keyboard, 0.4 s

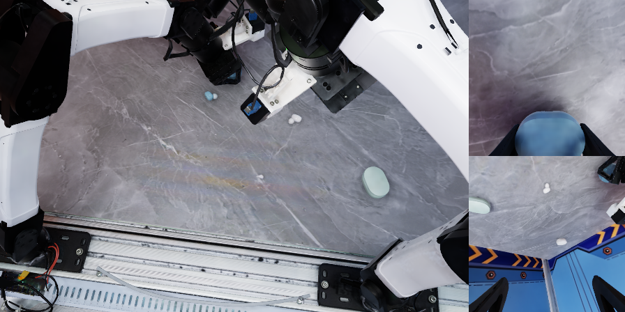R 124 435 342, 27 85 45, -62 -20 76, 88. L -11 663 512, 39 90 19, 43 0 -90, 59. Camera 701, 0 91 42, 100 0 0

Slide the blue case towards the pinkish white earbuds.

L> d36 r1 s29 q1 x6
